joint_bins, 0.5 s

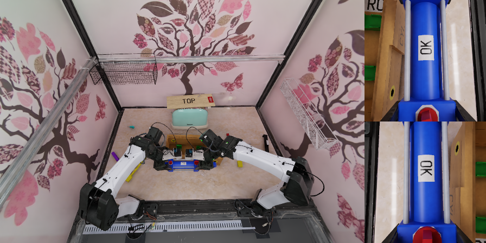R joints 49 86 68 -48 -20 -36, 190 -6 155, 1 52 -85, 100 -2 0, 54. L joints -22 74 60 -64 30 64, 192 134 159, -2 -53 -85, -100 2 1, 54. Camera -128 71 888, 64 -1 -77, -2 -100 -1

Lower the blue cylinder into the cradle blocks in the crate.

95 156 159 115 117 101 116 133 182 179 125 130 141 116
